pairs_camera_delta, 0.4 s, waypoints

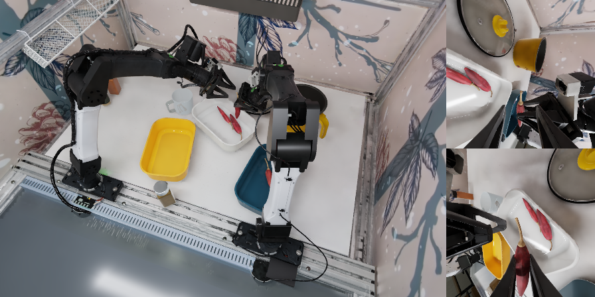R 55 -148 934, -53 19 83, 82 37 44, 21. L 19 -202 951, 85 35 39, 52 -47 -72, 46. Camera 842, 0 -56 -83

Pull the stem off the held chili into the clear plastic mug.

R: grip=-2 | L: position x=+38 y=+18 z=+15 rotation rx=+0.0 ry=-0.4 rz=-0.2 grip=-1
